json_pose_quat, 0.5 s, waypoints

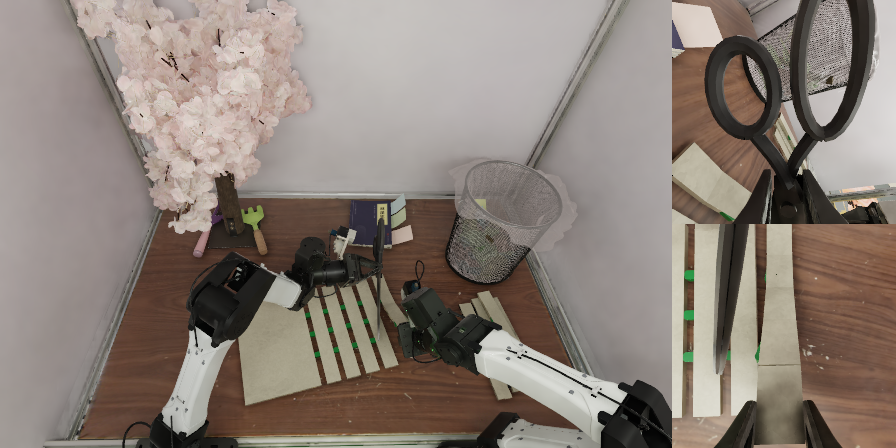R 234 -160 87, 49 13 -86, 24 -97 -1, 32. L 402 -92 101, 21 -97 -12, -34 -19 92, 22. Camera -148 24 888, 66 -1 -75, 0 -100 2
{"right": {"position": [0.234, -0.160, 0.087], "rotation": [0.037, -0.958, -0.116, -0.259], "gripper": 0.032}, "left": {"position": [0.402, -0.092, 0.101], "rotation": [0.634, 0.746, -0.062, 0.193], "gripper": 0.022}}

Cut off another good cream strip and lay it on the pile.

{"right": {"position": [0.234, -0.175, 0.155], "rotation": [0.031, -0.964, -0.127, -0.231], "gripper": 0.000}, "left": {"position": [0.419, -0.078, 0.106], "rotation": [0.630, 0.748, -0.014, 0.209], "gripper": 0.000}}
